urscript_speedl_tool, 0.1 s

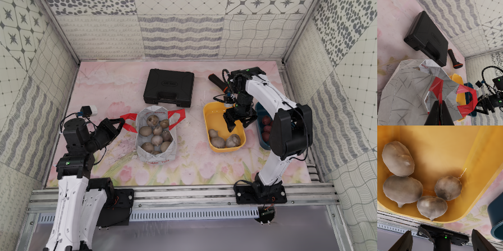R 212 798 440, 0 97 -25, 93 9 36, 69. L -237 708 410, 46 37 81, 57 -82 6, 4. Camera 925, 1 87 49, 100 -1 0

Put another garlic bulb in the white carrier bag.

speedl(in_tool([-0.005, -0.007, -0.002, -0.03, 0.03, 0.02]), a=5) # right
rq_move(66) # right
speedl(in_tool([0.000, 0.000, 0.000, 0.00, 0.00, 0.00]), a=5) # left
rq_move(254) # left
